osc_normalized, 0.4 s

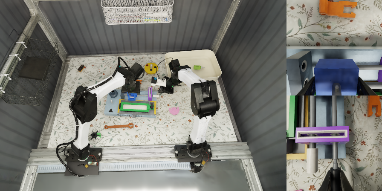R 364 -149 74, 6 51 -86, 100 -10 1, 16. L 362 29 90, 25 -3 -97, -9 -100 0, 60. Camera -182 -48 959, 50 1 -86, -3 -100 -3

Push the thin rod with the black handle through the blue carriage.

[0.007, 0.059, 0.002, 0.019, -0.003, 0.003, 0.74, 0.007, 0.003, -0.001, 0.000, 0.000, 0.000, -0.25]
